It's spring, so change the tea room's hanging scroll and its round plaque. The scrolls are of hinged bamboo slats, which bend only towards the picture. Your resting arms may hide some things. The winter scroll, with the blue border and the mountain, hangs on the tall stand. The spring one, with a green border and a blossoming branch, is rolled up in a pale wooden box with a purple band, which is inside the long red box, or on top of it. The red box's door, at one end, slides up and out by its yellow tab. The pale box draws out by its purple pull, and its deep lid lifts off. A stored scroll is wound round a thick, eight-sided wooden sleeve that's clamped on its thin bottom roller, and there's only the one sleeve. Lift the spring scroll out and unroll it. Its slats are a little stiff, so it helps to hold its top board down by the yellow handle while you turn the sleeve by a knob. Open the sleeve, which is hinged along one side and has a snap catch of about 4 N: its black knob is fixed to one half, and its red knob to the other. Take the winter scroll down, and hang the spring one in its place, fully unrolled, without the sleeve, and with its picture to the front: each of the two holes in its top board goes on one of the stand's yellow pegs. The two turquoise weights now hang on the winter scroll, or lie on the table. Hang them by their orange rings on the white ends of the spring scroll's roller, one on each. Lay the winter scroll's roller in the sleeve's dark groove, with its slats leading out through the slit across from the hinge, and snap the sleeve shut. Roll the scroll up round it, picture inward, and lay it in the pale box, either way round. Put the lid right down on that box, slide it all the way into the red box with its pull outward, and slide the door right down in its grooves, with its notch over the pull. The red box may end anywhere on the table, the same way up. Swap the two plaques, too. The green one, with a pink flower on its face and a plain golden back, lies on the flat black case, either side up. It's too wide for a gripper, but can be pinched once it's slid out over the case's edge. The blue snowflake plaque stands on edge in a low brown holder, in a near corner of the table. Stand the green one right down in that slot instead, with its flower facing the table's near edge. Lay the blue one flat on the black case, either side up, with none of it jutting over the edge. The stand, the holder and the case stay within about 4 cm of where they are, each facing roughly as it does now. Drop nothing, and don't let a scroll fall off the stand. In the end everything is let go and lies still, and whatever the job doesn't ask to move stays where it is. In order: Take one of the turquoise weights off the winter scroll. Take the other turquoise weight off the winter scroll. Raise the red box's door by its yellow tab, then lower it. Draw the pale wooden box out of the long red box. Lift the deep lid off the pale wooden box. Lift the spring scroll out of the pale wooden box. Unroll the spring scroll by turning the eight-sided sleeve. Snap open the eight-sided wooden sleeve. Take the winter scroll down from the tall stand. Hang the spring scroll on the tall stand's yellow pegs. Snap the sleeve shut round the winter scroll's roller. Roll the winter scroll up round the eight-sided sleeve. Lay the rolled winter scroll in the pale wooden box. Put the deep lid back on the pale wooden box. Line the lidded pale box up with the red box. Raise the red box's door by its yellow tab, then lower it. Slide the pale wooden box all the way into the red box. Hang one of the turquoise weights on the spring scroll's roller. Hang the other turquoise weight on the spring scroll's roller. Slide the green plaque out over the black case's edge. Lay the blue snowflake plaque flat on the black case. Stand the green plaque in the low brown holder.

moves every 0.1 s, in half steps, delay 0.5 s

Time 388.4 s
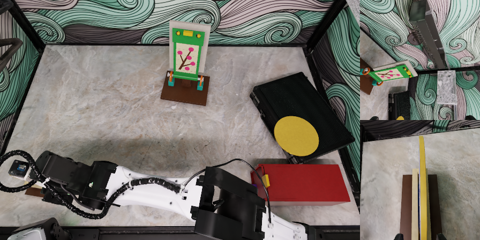C562 R413649283422562512515499599028 L431563331551526582536407508073

R495492503
R498496502500498500472
R500500502500498500472
R500500502500498500490
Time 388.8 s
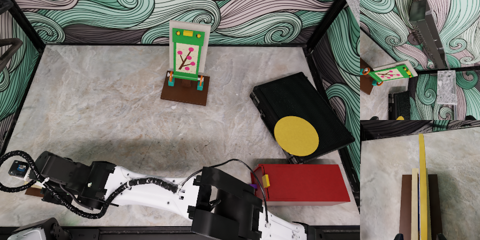C562 R412650284422562512515499599028 L431563331551526582536407508073

hold
hold
hold
hold
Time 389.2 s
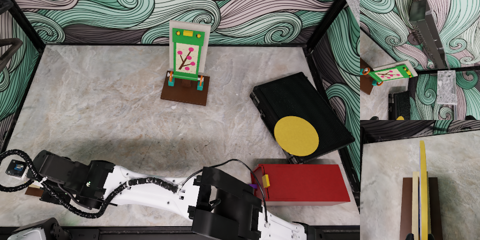C562 R412649284422561512514499599004 L431563331551526582536407508073

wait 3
R504492499
R507482497
R508464500
R510446500
R528432512501504496496
R546420522503510495496
R571424533506516491496
R589430541509520488496
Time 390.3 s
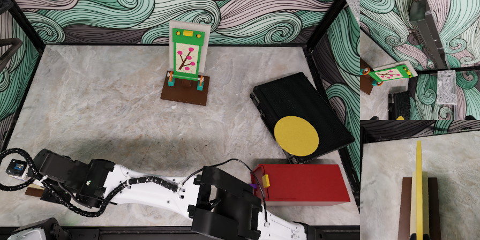C562 R412649284422562511513499599004 L431563331551526582536407508073

R593444546511522488496
R595454553513524486496
R599462555515526485496
R605466553516526483496
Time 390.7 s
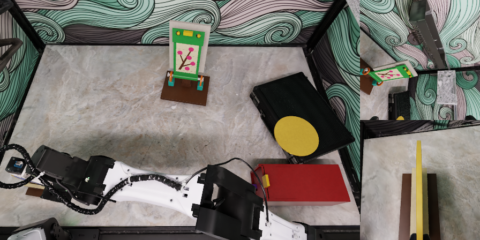C562 R414647284425565510513500599004 L431563331551526582536407508073

R584466538513520488496
R581458531512520490496
R583454532512520490496
R597456537513522486496
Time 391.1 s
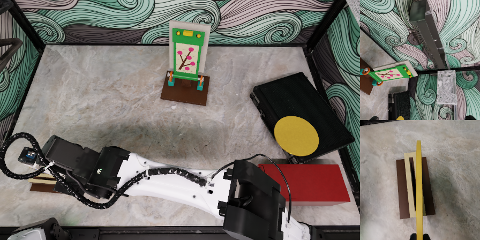C562 R428642290433572518522496598004 L431563331551526582536407508073

R579456531512518490496
R581458533512518490496
R588462531513520488496
R601466534513522484496
